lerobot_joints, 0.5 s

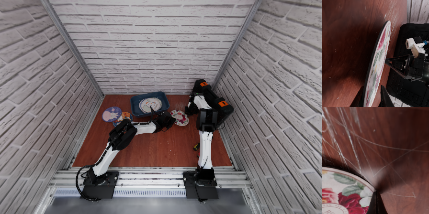R joints -4 145 126 -73 -6 6, 480 -313 16, -4 11 -99, -17 -98 -10, 0. L joints -49 137 92 12 0 -89, 410 -176 50, 54 -64 -55, 35 -42 84, 25. Camera -51 -56 804, 63 -1 -78, 1 -100 1
{"right_j1.pos": -3.6, "right_j2.pos": 144.8, "right_j3.pos": 126.2, "right_j4.pos": -73.0, "right_j5.pos": -6.2, "right_j6.pos": 6.1, "right_grip.pos": 0, "left_j1.pos": -49.2, "left_j2.pos": 137.2, "left_j3.pos": 92.3, "left_j4.pos": 11.7, "left_j5.pos": 0.1, "left_j6.pos": -89.3, "left_grip.pos": 26}

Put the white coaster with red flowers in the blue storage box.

{"right_j1.pos": -3.5, "right_j2.pos": 145.2, "right_j3.pos": 126.2, "right_j4.pos": -73.2, "right_j5.pos": -5.4, "right_j6.pos": 6.1, "right_grip.pos": 0, "left_j1.pos": -49.0, "left_j2.pos": 136.3, "left_j3.pos": 92.3, "left_j4.pos": 12.6, "left_j5.pos": 0.8, "left_j6.pos": -89.2, "left_grip.pos": 27}
